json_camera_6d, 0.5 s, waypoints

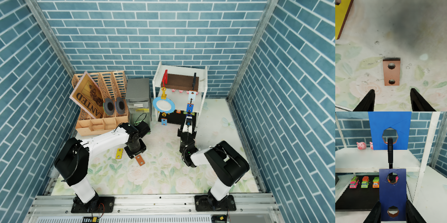R 120 65 897, 18 -72 67, 98 13 -11, 34. L -172 245 868, 0 64 77, 81 -45 37, 51. Camera 894, 1 -64 -77
{"right": {"position": [0.120, 0.065, 0.897], "rotation": [0.009, -0.683, -0.731, 0.985, 0.134, -0.113], "gripper": 0.034}, "left": {"position": [-0.172, 0.245, 0.868], "rotation": [-0.581, -0.628, 0.518, 0.814, -0.446, 0.373], "gripper": 0.051}}

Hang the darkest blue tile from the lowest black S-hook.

{"right": {"position": [0.116, 0.062, 0.899], "rotation": [0.012, -0.680, -0.733, 0.986, 0.130, -0.105], "gripper": 0.028}, "left": {"position": [-0.172, 0.245, 0.868], "rotation": [-0.585, -0.624, 0.519, 0.811, -0.446, 0.378], "gripper": 0.051}}
